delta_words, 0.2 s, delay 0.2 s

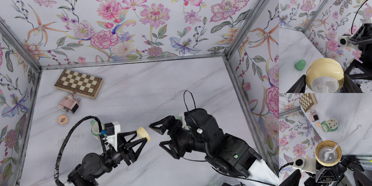R 48 613 169, -74 61 28, 41 74 -53, 81. L -14 655 174, 81 -1 58, 44 -64 -63, 56. Camera 902, -2 88 47, 100 2 0

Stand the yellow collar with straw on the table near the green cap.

R left 36 down 27 away 15 tipaway 1 close 1 L down 1 tipaway 0 close 6
